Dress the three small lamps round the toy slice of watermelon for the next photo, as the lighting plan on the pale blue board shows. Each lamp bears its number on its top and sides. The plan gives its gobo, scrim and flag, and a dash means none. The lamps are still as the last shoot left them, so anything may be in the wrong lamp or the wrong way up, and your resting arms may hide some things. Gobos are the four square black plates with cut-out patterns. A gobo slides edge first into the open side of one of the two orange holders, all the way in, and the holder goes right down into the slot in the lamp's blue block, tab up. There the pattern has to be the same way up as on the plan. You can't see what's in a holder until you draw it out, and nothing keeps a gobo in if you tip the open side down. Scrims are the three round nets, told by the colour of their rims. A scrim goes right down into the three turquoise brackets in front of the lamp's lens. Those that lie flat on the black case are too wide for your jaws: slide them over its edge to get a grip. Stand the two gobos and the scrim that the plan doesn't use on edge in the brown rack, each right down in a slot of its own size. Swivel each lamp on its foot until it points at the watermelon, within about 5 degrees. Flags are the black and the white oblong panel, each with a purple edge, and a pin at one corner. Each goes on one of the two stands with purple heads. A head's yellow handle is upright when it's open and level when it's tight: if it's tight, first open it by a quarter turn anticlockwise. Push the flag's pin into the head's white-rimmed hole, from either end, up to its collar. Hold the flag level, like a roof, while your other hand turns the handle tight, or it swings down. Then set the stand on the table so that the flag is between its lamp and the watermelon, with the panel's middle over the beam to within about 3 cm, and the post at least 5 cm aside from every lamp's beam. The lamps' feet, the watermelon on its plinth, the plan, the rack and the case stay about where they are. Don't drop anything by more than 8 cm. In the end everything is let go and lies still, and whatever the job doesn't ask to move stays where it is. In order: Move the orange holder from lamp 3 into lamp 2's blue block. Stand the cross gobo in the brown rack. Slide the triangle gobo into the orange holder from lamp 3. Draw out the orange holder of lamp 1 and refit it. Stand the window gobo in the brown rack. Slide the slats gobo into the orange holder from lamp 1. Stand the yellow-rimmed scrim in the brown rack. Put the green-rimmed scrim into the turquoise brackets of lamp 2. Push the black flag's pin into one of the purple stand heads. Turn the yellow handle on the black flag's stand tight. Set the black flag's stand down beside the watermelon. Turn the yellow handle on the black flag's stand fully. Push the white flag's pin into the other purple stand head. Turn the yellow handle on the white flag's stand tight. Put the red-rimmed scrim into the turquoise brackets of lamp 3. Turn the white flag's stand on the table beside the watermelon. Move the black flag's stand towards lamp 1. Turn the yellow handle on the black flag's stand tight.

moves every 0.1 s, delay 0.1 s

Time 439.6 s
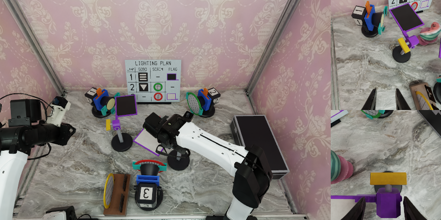C551 R518676358528584546584502446055 L418650353515577562597500477026

R497460489496498502500
R512461494493496503500 L505501501501499501500
R526468497489493503500 L511503502502497501500
R535471498487490503500 L514504503503496502500
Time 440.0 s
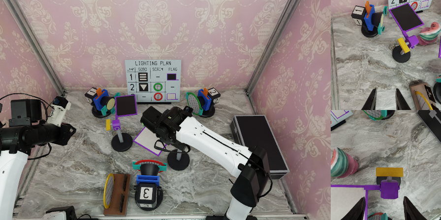C551 R517666356525586544585502447055 L419650353515577562597500476026

R541469500489486506500 L516511508506491503500
R538468498492481508500 L517516514510486503500
R531473496493479508500 L514517517510485503500
R527479496495477507500 L511517522513482502505
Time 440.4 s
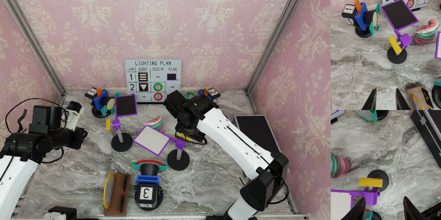C551 R531658358519591537588501453055 L428656353513576563597503476026

R524485496497476507500 L510516527517481501505
R522488497498477507500 L510517525517482500500
R520487497502476507500 L512516524519482499500
R517486499505475507500 L512513526521482497500
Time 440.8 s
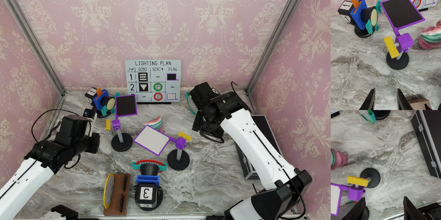C551 R543654357509593535594503467055 L435667357504572569599508486030

R514487500507476506500 L512514524520483497500
R513486501510476506500 L512518523520484496500
R512487502512476505500 L513518522522484494500
R510488503512478504500 L512516520521485494500
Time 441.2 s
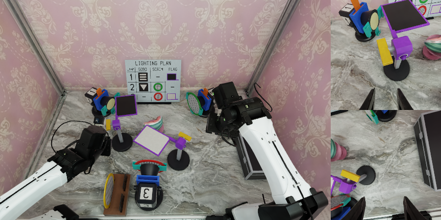C551 R551652355499592538598508483055 L441677361497562578600509496030

R509487504514478502500 L513513521520486493500
R507487505515479501500 L512508523520487492500
R506488505515480501500 L511507521519488492500
R502487507513483501500 L507503516516490493500
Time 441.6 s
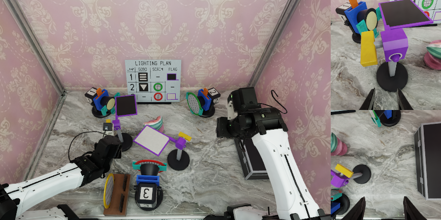C551 R557652354493589545600509498055 L446687365492553585600507505030

R501488507514484500500 L506498515513491494500
R501489507514485500500 L504495515511493495500
R503490506514486499500 L503497514508494496500
R502487507514487500500 L502498512507495497500
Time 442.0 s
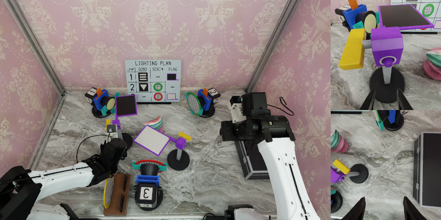C551 R560652353489586550599507509055 L449691369491546588600502509030

R500487508513488500500 L502497510506495498500
R498488508511490500500 L501496509505495498500
R499489507512490499500 L500494507505496499500
R501489506513489499500 L499491506505496499500
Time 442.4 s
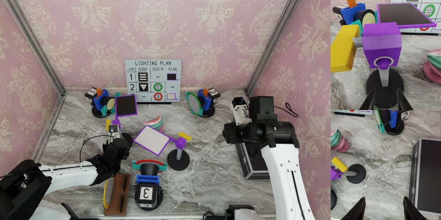C551 R562652353488583554599504516055 L450693371490545589599501511030

R503489505514489498500 L499490505505496499500
R500487507512491499500 L498492504504497499500
R496487508511492500500 L498493504503497500500
R495487509509493501500 L499494503503497500500
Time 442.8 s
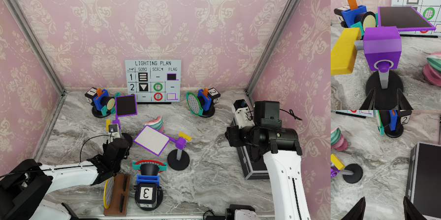C551 R564652352487581557598501521055 L450692372489543590599500512030

R495488508508495502500 L499496502
R496488508507495502500
R496488507507496502500
R497490506506497501500
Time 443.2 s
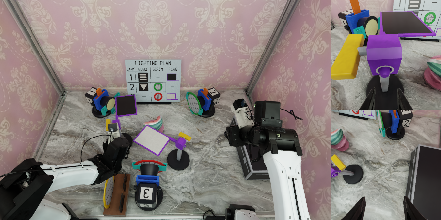C551 R564651353485580559597501524055 L450690372487541590599500514030

R497491504505498501500
R498494502503499501500
R499497501
hold
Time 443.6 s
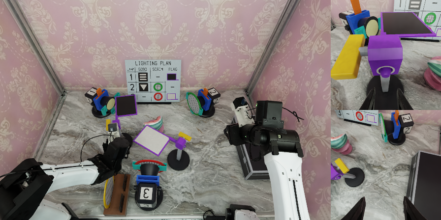C551 R563649354482577562596501527055 L450690372487541590599500515030

hold
hold
L498503507499500499508
L496504514499499499508
L497503513
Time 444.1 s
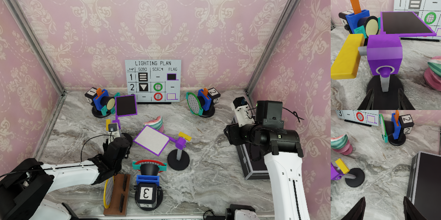C551 R563649354482576562596501527055 L450691373486541590599500515036

L498503514
L501502513
L501503515
L502503514
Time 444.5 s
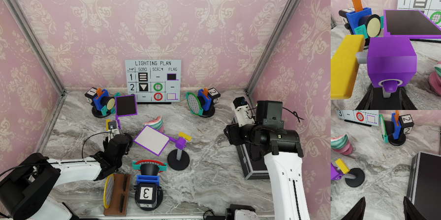C551 R563649354482576562596501527055 L448693377484542590598499517038

L502501511501503499500
L503501510501503499500
L502501510501503500500
L502501511
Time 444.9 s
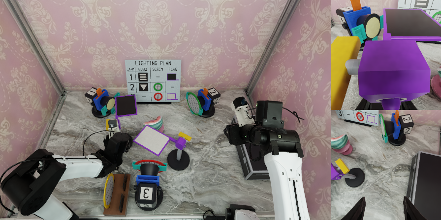C551 R563649354482576562596501527055 L448694380485541590598498517038

L502500510
L502499507
L502498505
L502499503
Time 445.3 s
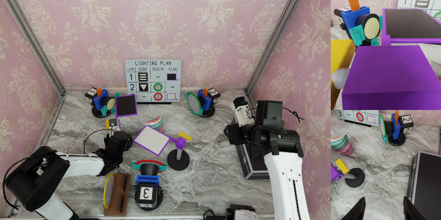C551 R563649354482576562596501527055 L448694381485541590598498517038

L501499503
L501499503
L501500502
L502500501
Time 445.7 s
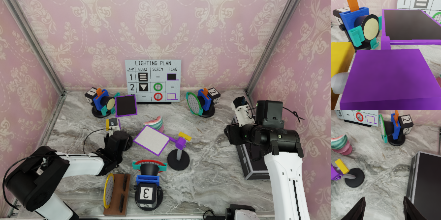C551 R563649354483576562596500526055 L448694382486541590599499516038

hold
hold
hold
hold
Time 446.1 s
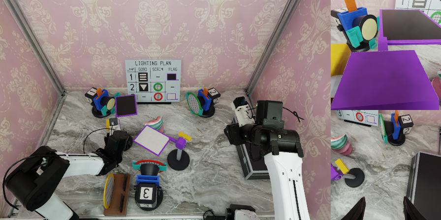C551 R563649354483576562596500526055 L449694382487541590599499515038

hold
L499500500500500500462
L499500500500500500463
L500500500500500499484
L501500500500500499485
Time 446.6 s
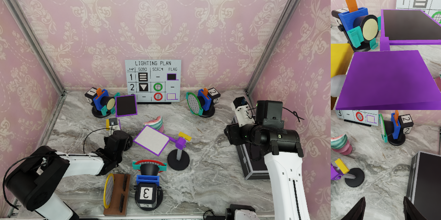C551 R563649354483576562596501526055 L448694382486541590599499515016

L501500500500500499485
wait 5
L501491500
L501482500
L500471500500501500490
L499461500
L494460505503507499490
L490459511507511498490
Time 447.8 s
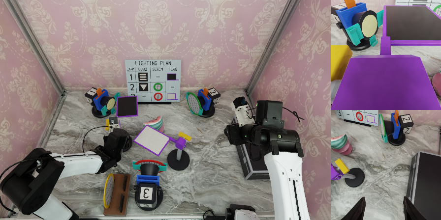C551 R563649354483576562596501526055 L448694381488548587599502513015

L486459517510516498490
L484460518512517498490
L484460519514519499490
L485460520515519499490
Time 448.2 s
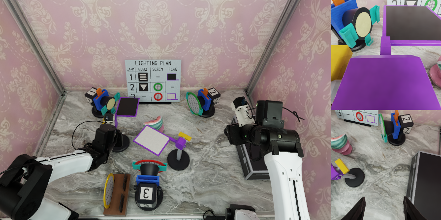C551 R563649354483576562596501526055 L444694382504553585600499497015

L491460518516514500490
L493461516517513500490
L495460516517512500490
L494460517517512499490
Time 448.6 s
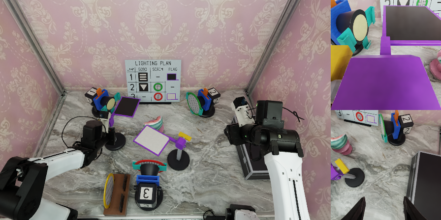C551 R563649354483576562596501526055 L440693384517554582598497482015

L495460517517510499490
L495460518518509499490
L494460519518509500490
L493460521518509500490
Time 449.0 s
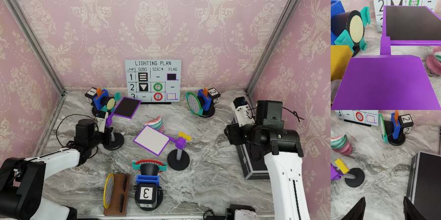C551 R563649354483576562596501526055 L439693385527554580596495472015

L494460521518507500490
L496460522518504501490
L498460521517502501490
L498460521517500501490
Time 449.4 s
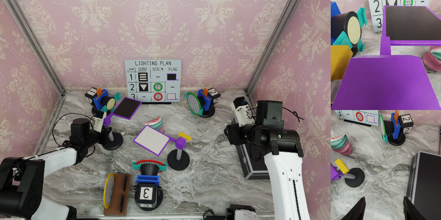C551 R563649354483576562596501526055 L437693385533553578593494465015

L497460521517500500490
L497460521517500500490
L498460520517500500490
L500460518516500500490
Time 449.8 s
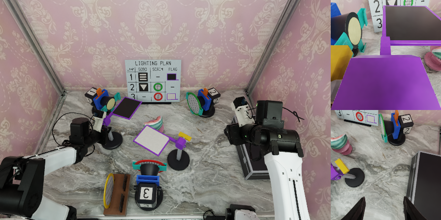C551 R563649354483576562596501526055 L437693385532553578593495465015

L502461517516500499490
L504462515516501498490
L504465513515501498490
L504468511514501498490
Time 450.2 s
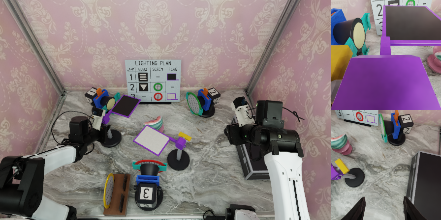C551 R563649354483576562596501526055 L436691387531551580594497465015

L504471510512501498490
L503473509511501499490
L503475507510501499490
L502478507510501499490
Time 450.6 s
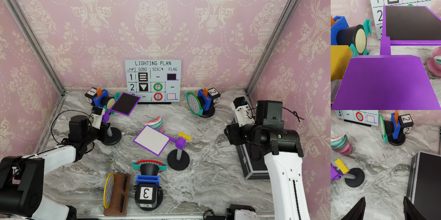C551 R563649354483576562596501526055 L436689388531549582594498465015

L502481506509500499490
L502485506508500499490
L502486506507500499490
L500487506507500499490
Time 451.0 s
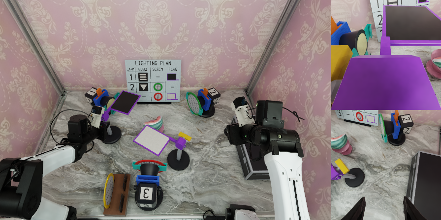C551 R563649354483576562596501526055 L436687389531547583594498465015

L500487506507500499490
L501487506507500499490
L501487506507500499490
L501487506507500499490
L500487506507500499490
L501487506507500499490
L501487506507500499490
L501487506507500499490
L500487506507500499490
L501491509509500499490
L501495512510500499490
L502501513510500499490
L501510512508500499490
L501518508505500499490
L500520504
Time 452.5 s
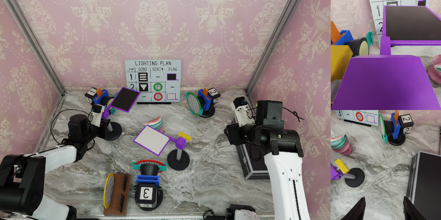C551 R563649354483576562596501526055 L436686391532541585594500465015

L501517501
L501512501504501499490
L502509501505501499490
L502509501505501499490
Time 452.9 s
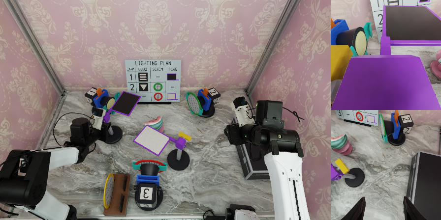C551 R563649354483576562596501526055 L436692391532543584594500465015

L503508501505501499490
L502507502504500500490
L501505502504500500490
L501504502504500500490
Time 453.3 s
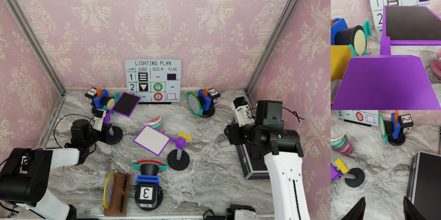C551 R563649354483576562596501526055 L436693390532542585594500465015

L501504502504500500524
L501504502503500500524
L501506501502500500519
L500521495494500500500
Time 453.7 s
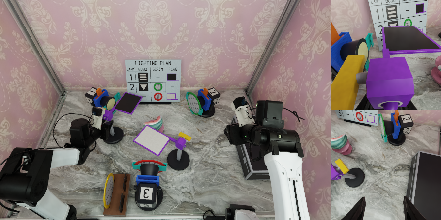C551 R563649354483576562596501526055 L437687393533532589593503464038

L498532492489499501500
L498540490485499502500
L493535481485499502500
L488530471485499502500
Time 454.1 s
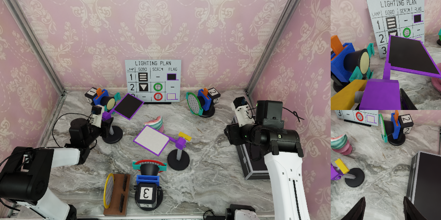C551 R563649354483576562596501526055 L437684394534527590593504464038

L483522460486499502500
L483514453487500502500
L482502448486500502500
L479497445484499503500
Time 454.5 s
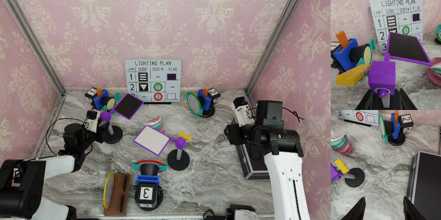C551 R563649354483576562596501526055 L434681385533527590594503465038

L476492446477497504500
L474493449469496505500
L476494454460495506500
L477493454455494507500
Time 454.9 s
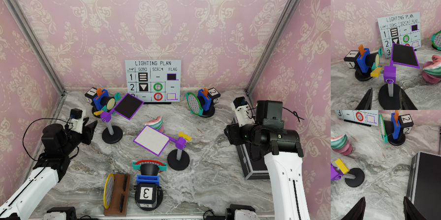C551 R563649354483576562596501526055 L426662375529527592595506469038

L479495445451493507500
L478491435450492508500
L479495430452492508500
L481503428454493508500
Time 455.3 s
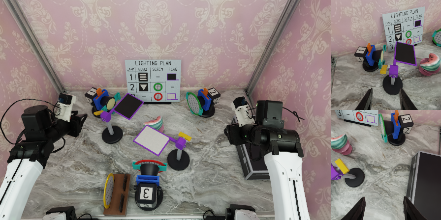C551 R563649354483576562596501526055 L422646370523545586596505472038

L486522437459494506500
L491538448465496503500
L494548459470497502500
L495542467476498501500
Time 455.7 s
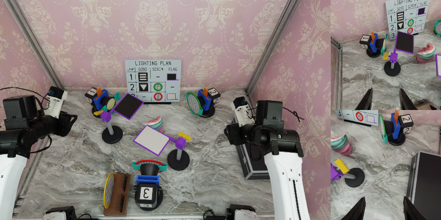C551 R563649354483576562596501526055 L419640360518562577597504474038

L495532473481498501500
L495528476483498501500
L497525478485498501500
L499522481487499500500
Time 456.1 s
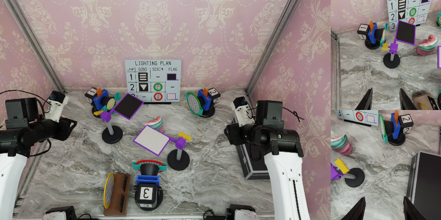C551 R563649354483576562596501526055 L418644357516568571597503475038

L500518484489499499500
L501514487491500499500
L501511490493500499500
L501508493495500499500
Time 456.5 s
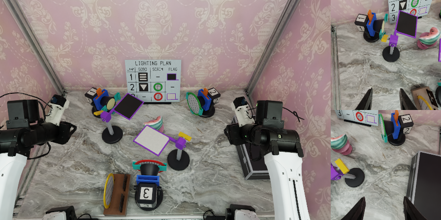C551 R563649354483576562596501526055 L418648354515573566597502476038

L501504497
L501502499
hold
hold
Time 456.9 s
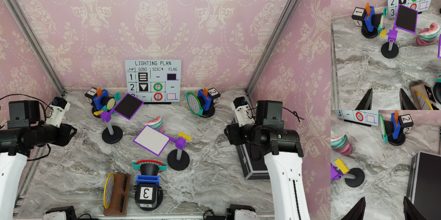C551 R563649354483576562596501526055 L418649352515576563597500476038

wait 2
R495499509500500503500 L502498509500500500500
R490498517500501506500 L503497518498500500500
R483497529500503511500 L504496530497500501491
R476495537502504514500 L505491538498499501491
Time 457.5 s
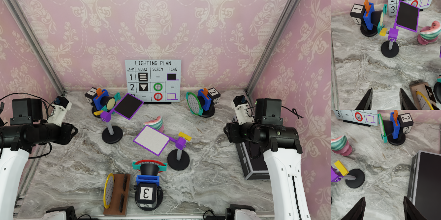C551 R563650357482577561597503524055 L418651355516578560597499476036

R475493536503504515500 L504489535500498501495
R473492537503504516500 L504491536500497501489
R472491538502505517500 L505492538500497501489
R470491539502505517500 L507493541501498501493
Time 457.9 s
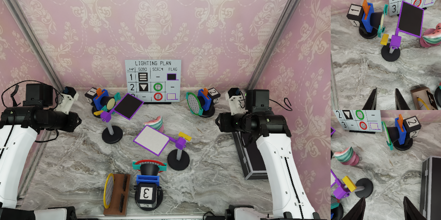C551 R556650367475576560597516520055 L419652366515582555597499475022

R467494538501505518495 L508498541500498501489
R465495537500504518495 L509501540500497501490
R465495535500504518500 L509500539501497501500
R463496535500504518500 L509504538502497501492
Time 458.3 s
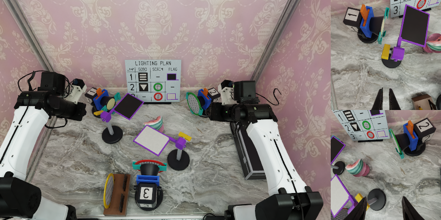C551 R547651378466573559594532515050 L422655378513585551597499476008

R461497533499504518500 L509507537502497501492
R461497532499503518500 L510508535502497501500
R460498531499503518494 L509508530503498501500
R459499529498503517494 L506507524504498500500
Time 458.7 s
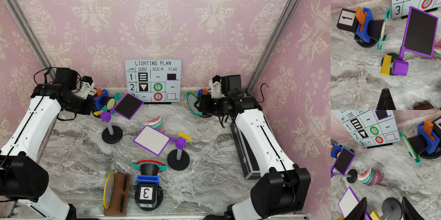C551 R537654387458570558588546509049 L425662387512587547597500477000

R458499527498503517500 L504506519504498500500
R456500526497502517500 L503502514504498500500
R456501525497503517500 L503502509
R457502524497502516500 L503501506
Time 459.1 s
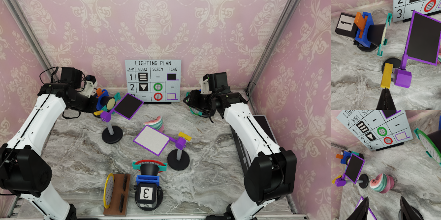C551 R525657395450567555581559502045 L426664391511586549597501478000

R455503522496502516494 L502500505
R455504520496502516494 L502500505
R455504519496501515500 L502500504
R454506516495501515500 L502500503
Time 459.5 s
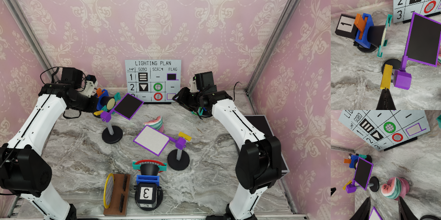C551 R513662400443564551572569494040 L426664392511586550598501478000

R454507516495501515500 L501501502
R455507514495501514500
R454509512495500514495
R453509511495500513495
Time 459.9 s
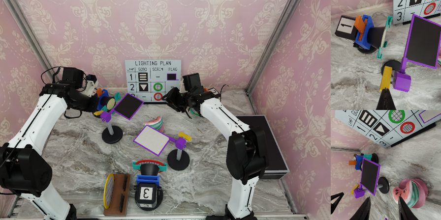C551 R500667404436561547563576487039 L426664393511586551598501478000

R454510510495500513500
R456511509496500512500
R460510508496500511500
R465508507497500509500
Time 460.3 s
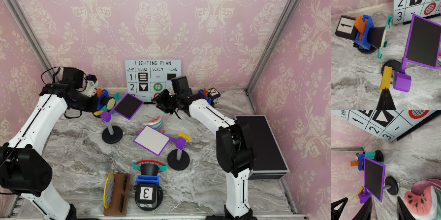C551 R488674407431558543555581479035 L426664393511586551598501479000

R469504506499499508500
R476501504500499507500
R479500504501499506500
R482501504501499504500
